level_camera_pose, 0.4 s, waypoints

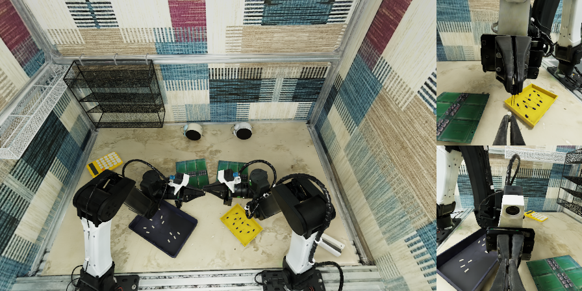R -44 726 400, -100 -2 5, 5 -3 100, 4. L -67 772 404, 100 0 -5, -5 -2 -100, 3. Camera 884, 0 77 63, 100 1 0
R489682350400498505505497600004 L483693351600500495495498400003

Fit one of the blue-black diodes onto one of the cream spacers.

R489682350400498505506497600000 L483693351600501495495498400000
